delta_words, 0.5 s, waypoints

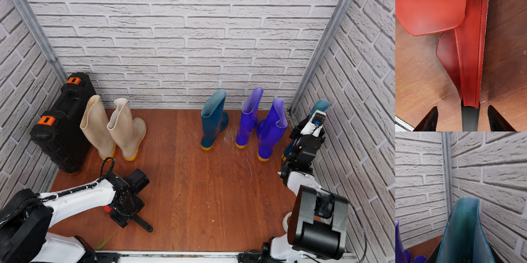R 427 605 534, 51 -11 85, 86 0 -51, 39. L -242 866 271, -3 100 -4, 57 5 82, 59. Camera 892, 1 78 62, 100 -1 0

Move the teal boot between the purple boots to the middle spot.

R down 1 tipaway 0 close 39 L right 4 down 10 away 10 tipaway 2 cw 1 tipright 1 close 43
